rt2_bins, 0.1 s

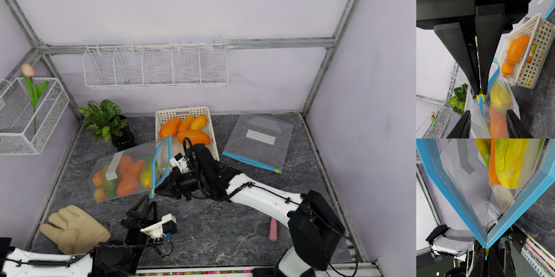R 218 87 212, -6 92 -38, -7 -39 -92, 7. L 190 117 193, 98 -20 1, -6 -32 -94, 38. Camera -121 -60 875, 63 -1 -77, -3 -100 -1

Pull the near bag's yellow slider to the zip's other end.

0 128 128 127 127 129 128 255 128 128 129 126 127 129 255
